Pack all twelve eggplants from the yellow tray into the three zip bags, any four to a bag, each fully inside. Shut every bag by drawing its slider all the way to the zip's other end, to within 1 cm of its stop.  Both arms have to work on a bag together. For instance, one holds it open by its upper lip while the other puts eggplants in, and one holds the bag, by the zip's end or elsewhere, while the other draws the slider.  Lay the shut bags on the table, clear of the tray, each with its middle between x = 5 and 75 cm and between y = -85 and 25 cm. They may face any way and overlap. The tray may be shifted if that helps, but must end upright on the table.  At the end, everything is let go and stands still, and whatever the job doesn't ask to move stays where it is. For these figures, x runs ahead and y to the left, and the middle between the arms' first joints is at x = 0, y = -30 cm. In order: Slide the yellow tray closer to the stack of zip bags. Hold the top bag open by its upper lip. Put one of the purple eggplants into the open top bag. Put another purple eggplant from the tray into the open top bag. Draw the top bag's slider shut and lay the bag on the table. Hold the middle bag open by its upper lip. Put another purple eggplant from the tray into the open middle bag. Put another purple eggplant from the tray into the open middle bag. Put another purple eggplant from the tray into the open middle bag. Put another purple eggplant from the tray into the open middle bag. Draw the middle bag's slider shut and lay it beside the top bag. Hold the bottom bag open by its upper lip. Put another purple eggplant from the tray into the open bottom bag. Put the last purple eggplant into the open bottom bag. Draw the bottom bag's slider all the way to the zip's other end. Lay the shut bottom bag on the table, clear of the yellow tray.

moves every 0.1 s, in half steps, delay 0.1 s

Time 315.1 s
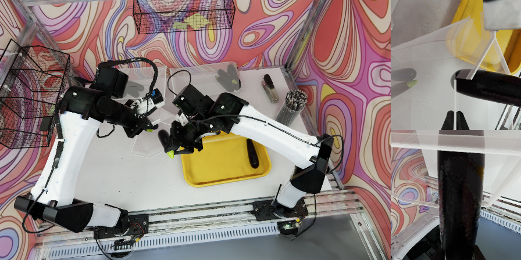C560 R475649316434573482574567495026 L459646338542587524552498415001

R470488542511496515490
R470484540511496515490
R472482542511498515490
R472478542511498517490
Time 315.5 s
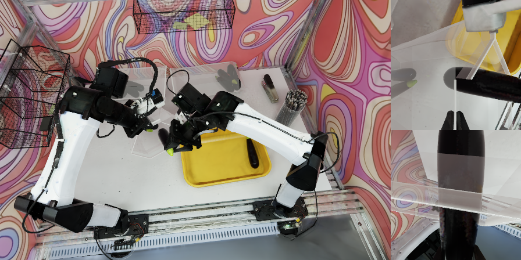C560 R474652319435573481575566495026 L459646338542587524552498415001

R472476542511498517490
R473474538511498517490
R473472532511498517490
R473472528511498517490
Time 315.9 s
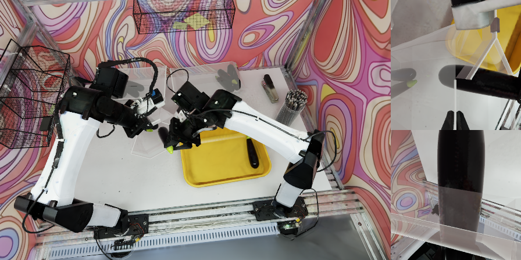C560 R473653321435573482575566495026 L459646338542587524552498415001

R473470528511498517490
R475470528511498517490
R476470526511498517490
R478476522509498515490
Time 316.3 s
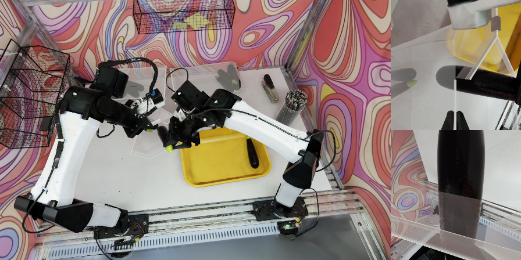C560 R472652322433572482574567496026 L459646338542587524552498415001

R485484515507498511490
R491492507503498506490
R496498504
hold
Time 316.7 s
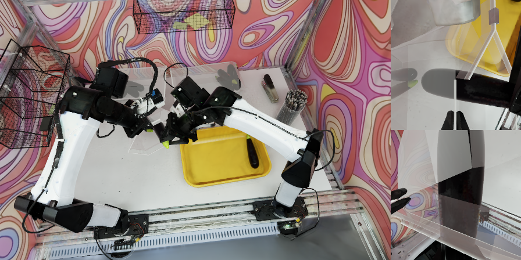C560 R470649324429569484570571499026 L459646338542587524552498415001

hold
hold
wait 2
R502500500500500498526
R502500500500500498526
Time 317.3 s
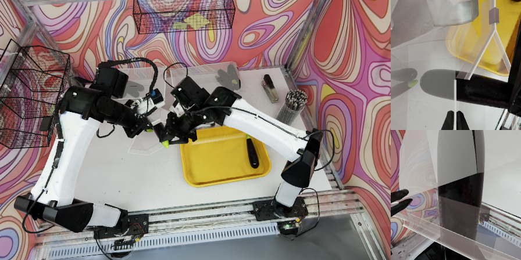C560 R470649324429569484570572499029 L459646338542587524552498415001

R502500498498500498519
R504506498
R504506496
R504506498
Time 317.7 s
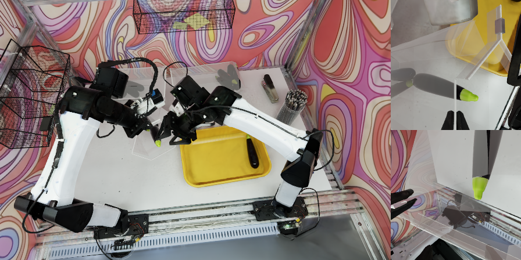C560 R470649325429568484569572499050 L459646338542587524552498415001

R527492484499502494500
R551478472499502490500
R548476474501502492500
R569464474509504489500
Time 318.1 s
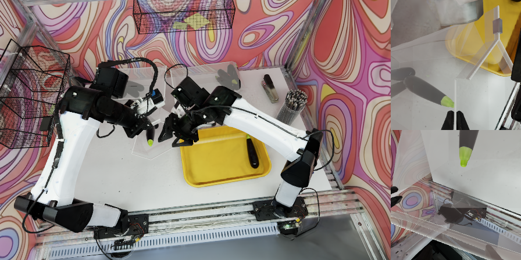C560 R472650323432571482573569497050 L459646338542587524552498415001

R582458475519504486500
R574464480519504488500
R581484491526506482500
R589506498530506477500
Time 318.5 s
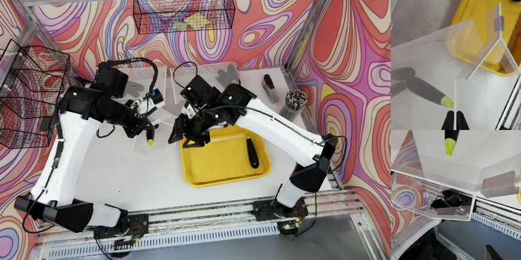C560 R481646320436576487576564499050 L459646338542587524552498415001

R574516500524506478500
R578534501524506474500
R580544505525506472500
R574544504522504474500
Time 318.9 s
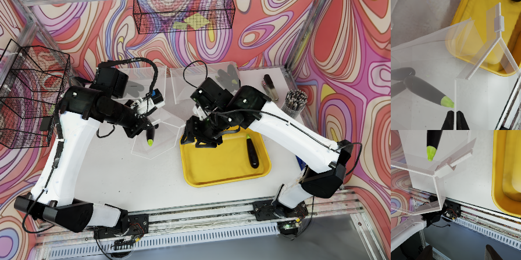C560 R491648320443582496582557504050 L459646338542587524552498415001

R576542507524504474500
R579544511526506474500
R574542508524506476500
R575542511526506476500
